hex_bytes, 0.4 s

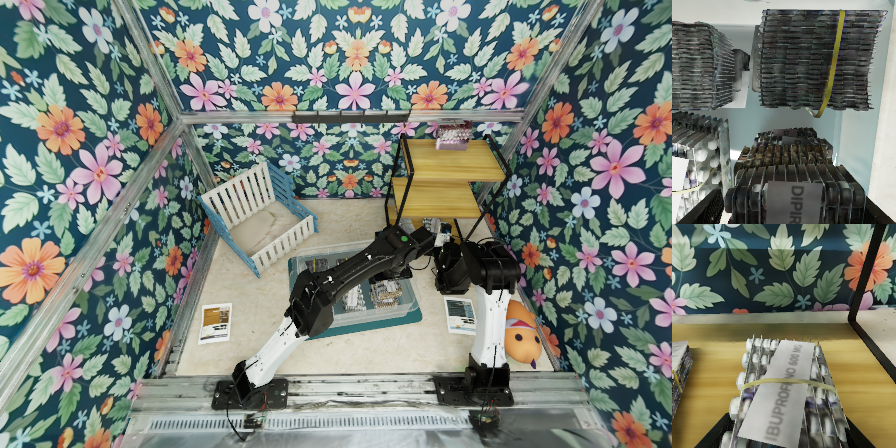R 382 849 646, 6 16 99, 100 0 -6, 60. L 147 754 412, -4 97 24, 98 0 17, 78. Camera 885, 0 77 63, 100 0 0

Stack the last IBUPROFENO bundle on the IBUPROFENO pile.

8008008008008008008B485780664C808A5F821250
